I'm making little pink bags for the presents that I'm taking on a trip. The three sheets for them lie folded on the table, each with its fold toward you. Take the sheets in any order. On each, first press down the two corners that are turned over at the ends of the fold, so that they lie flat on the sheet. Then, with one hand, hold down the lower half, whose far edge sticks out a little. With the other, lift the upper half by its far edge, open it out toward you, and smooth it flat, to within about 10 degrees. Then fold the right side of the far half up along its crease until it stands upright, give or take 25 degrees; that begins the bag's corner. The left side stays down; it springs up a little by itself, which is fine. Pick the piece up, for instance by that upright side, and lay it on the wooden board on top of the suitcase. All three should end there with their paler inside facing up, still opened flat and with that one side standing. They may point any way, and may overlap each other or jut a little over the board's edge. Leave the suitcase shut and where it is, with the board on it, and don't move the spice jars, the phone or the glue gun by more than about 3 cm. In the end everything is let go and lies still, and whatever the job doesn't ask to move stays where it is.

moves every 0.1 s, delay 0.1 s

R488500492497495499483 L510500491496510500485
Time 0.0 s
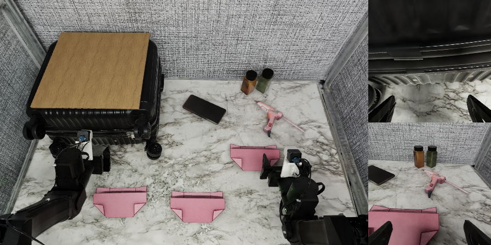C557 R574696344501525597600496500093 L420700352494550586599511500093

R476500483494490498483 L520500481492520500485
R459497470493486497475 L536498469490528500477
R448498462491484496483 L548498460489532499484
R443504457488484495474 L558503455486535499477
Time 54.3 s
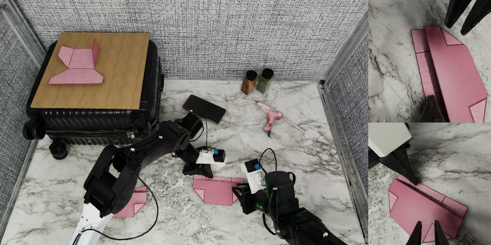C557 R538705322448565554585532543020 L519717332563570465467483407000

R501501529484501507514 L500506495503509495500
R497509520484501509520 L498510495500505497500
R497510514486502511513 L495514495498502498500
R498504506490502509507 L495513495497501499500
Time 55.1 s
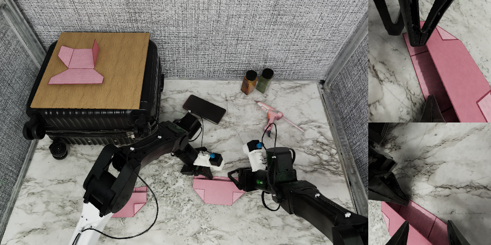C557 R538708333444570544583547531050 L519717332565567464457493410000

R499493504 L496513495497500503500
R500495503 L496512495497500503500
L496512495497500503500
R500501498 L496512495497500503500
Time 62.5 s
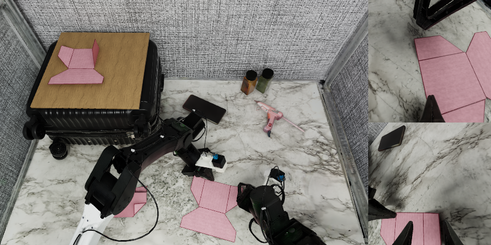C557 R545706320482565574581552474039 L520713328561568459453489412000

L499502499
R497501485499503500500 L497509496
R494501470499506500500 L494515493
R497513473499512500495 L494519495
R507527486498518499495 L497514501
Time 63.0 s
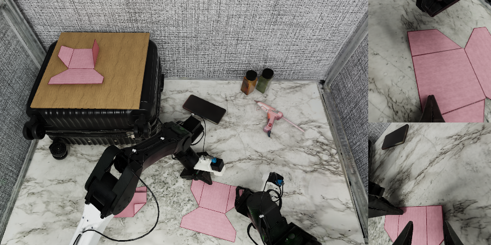C557 R542705316480563575581554476038 L518716326561567457453486413000

R513533498498518498500 L496514504503500500500
R507526502500513499500 L495516503503500501500
R493505507504507504500 L495516503503500503500
R500500500500500500500 L500500500500500500500
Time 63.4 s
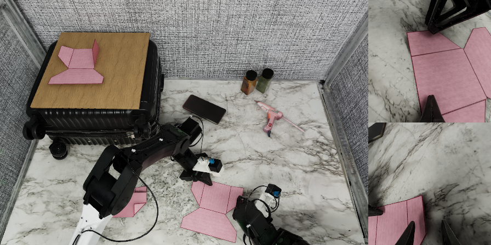C557 R545714313492568573581547464034 L518717326563564457453488412000

R500500500
R502499496
R501500495
R501504495497499499500
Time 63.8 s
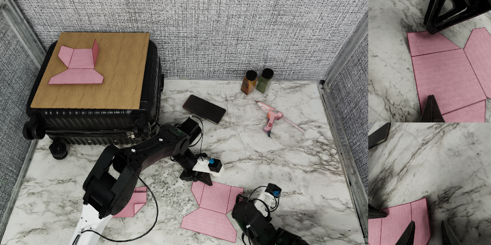C557 R544713314492566575580549465034 L518716326564564457453488412000

R501505495497499499500
R500505496497499499500
R500505496497499499500
R500504496
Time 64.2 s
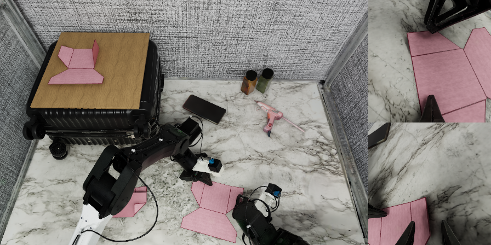C557 R544714313493566574580549465034 L518716326564564457453488412000

R500503498
R499502499
R499500500
R498500501501502502500 L497509503503500502500
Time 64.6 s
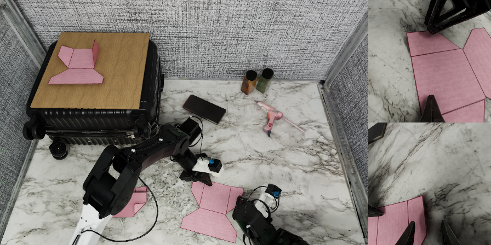C557 R545714312493568573581547464034 L518716325563564457453487413000

R497501501501504503500 L495517505505501504500
R493501503502504503500 L495517505504501504500
R489501504501503502500 L496516504504501504500
R486500505 L496516504504501504500
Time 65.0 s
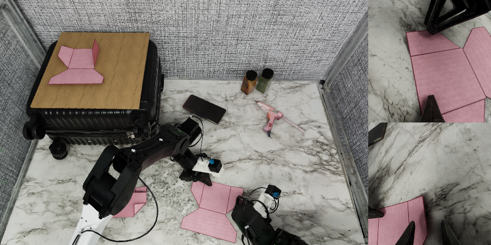C557 R544715313494567574579548463034 L518716326563565457453488413000

R485499505 L496516504503500503500
R487496503 L496516504503500503500
R486492504 L496516504503500503500
R484489505 L495516503503500503500
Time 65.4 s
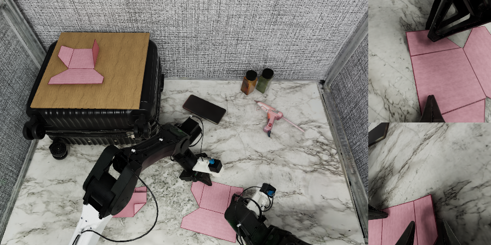C557 R540714314494567574579548462034 L518717326563565457453488413000

R481486508 L496515502502500503500
R477485510502500503500 L496515502502500503500
R472483513503500505500 L496514502502500503500
R470482514504499507500 L496514501501500503500
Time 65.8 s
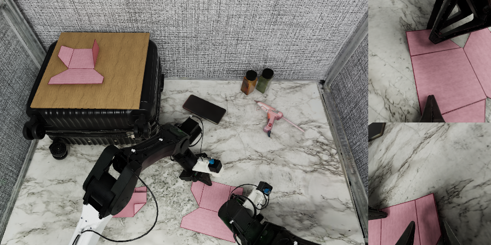C557 R539714314499570572581542460034 L518717326563565457452489413000

R468481515505499509500 L496514501501500503500
R473471517506498511500 L499501500501500504500
R479462518506498512500 L502487499501500504500
R492451515506498512506 L500473497501492502500
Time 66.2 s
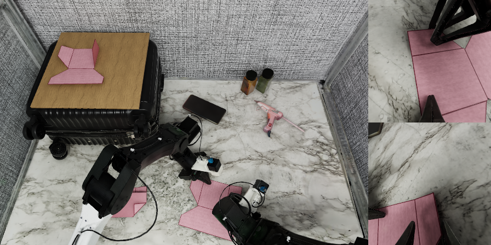C557 R538713315501571571582540459034 L517717327563566459453490412000

R508447510505498510506 L499459493501485499500
R535460501500497503482 L500456491500480497500
R552475495495495498479 L507454497502478494500
R560490495492493496470 L515456504504478491500
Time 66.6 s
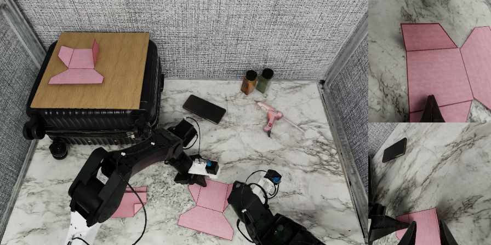C557 R542697319493565576575554461024 L513714324562571467465488407000

R560503495490490495481 L516461504503478491500
R547514496488486494495 L517463502503478491500
R532518497488483496500 L517463501503478490500
R509512498492483498500 L518462500503478490500
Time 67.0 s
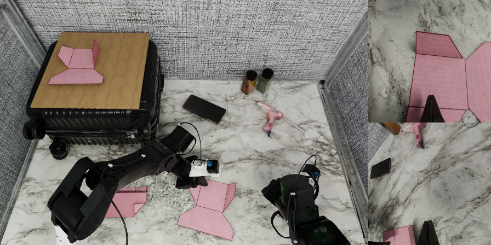C557 R565695320497570571574549454000 L514711323567573484486492401000

R495504499497485500500 L518462500504478489500
R489496501501489500500 L518463501504478489514
R492492504503493500500 L517464499504478489506
R495492504503496500500 L518464500504478489505
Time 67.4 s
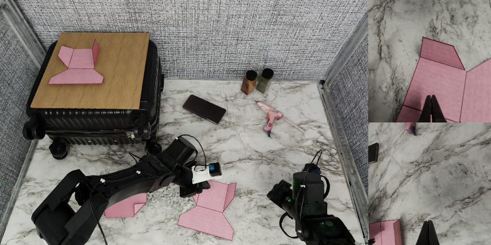C557 R567699319491576564579544458000 L516709321569573501507495400005

R497492504503497500500 L517464499505478489500
R497492504503498500500 L517465499505478489506
R498492505503499500500 L516466499505478489505
R499493504 L515467499505478489508
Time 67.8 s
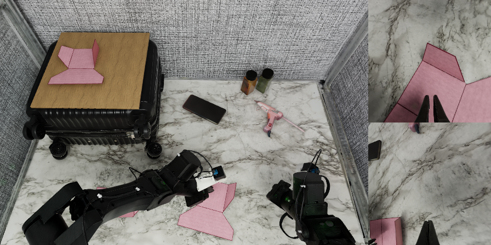C557 R566699319489576564580545461000 L519707318567572518527499404008

R500495503 L514468499505478488506
R500498502 L514468499504478488508
R500499502 L514469499504477488505
R500499502 L514469499504477488507
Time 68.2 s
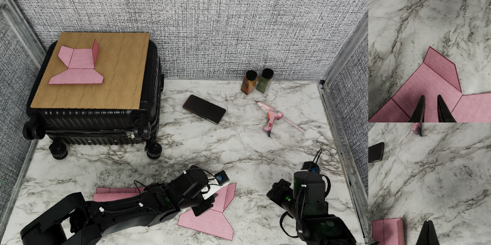C557 R566698320489575565581545461000 L521707316562571534545503411018

L513470498505477488505
L512471499504477488508
L511474499504477488506
L511476499503477489508
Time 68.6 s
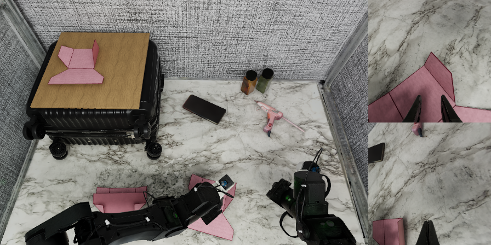C557 R566697320489575566581545462000 L524705314555568549562507422028

L513478499503476489505
L515481500503476490508
L513485500502476491506
L510488500502476492508
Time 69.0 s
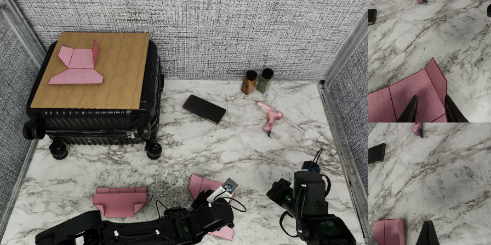C557 R566697320489575566580545462000 L527703312545563563577508437037

L508489500502476492505
L507490501502476492506
L506491502502477492500
L503490502501483493500
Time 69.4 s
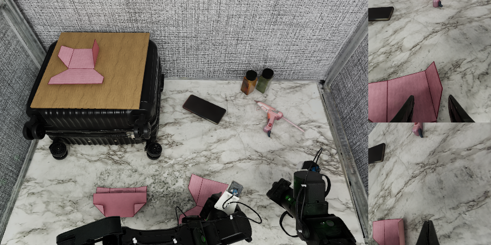C557 R566697320489575566580545462000 L530704312532559574589508455046

L500490502500489494500
L499489501500494495500
L502489500499496495500
L505489499499498495500
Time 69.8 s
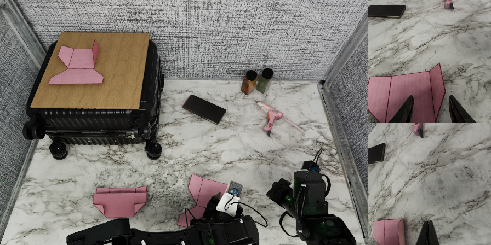C557 R566697320489575566580545462000 L530704312525558578593507465047

L506489499499499495500
L505490499499499496500
L503493499500500497500
L503494499
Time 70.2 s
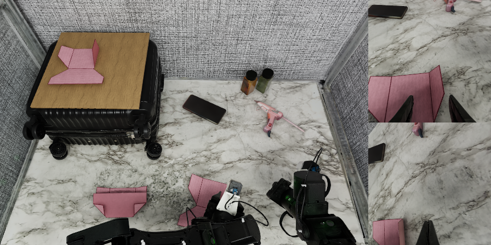C557 R566697320489575566580545462000 L530703313524558578594505467047

L502495499
L502495499
L502495499
L501495500
L501495500
L501496500
L501497500
